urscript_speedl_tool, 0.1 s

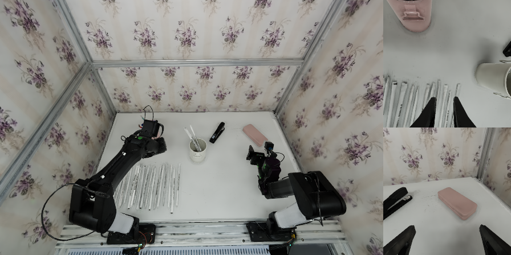R 356 759 497, 12 17 98, 99 4 -12, 84. L -157 722 474, 15 86 48, 95 -27 17, 22. Camera 877, 0 76 65, 100 0 0

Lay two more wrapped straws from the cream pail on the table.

speedl(in_tool([0.000, 0.000, 0.000, 0.00, 0.00, 0.00]), a=5) # right
rq_move(0) # right
speedl(in_tool([-0.023, 0.225, 0.057, -0.17, 0.41, -0.19]), a=5) # left
rq_move(182) # left
